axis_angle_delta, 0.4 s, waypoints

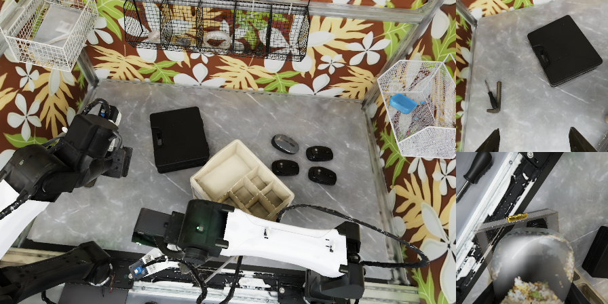R 50 51 231, 13 24 -96, 79 56 25, 56. L 235 240 304, 67 6 -74, -8 -99 -15, 66. Camera -91 -46 887, 52 2 -86, 9 -100 3

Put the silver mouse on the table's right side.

right position: 6.2 -5.1 10.2; rotation: 0.66 -0.67 -0.34 16.1; gripper: 1.5
left position: 0.0 0.0 0.0; gripper: 6.6
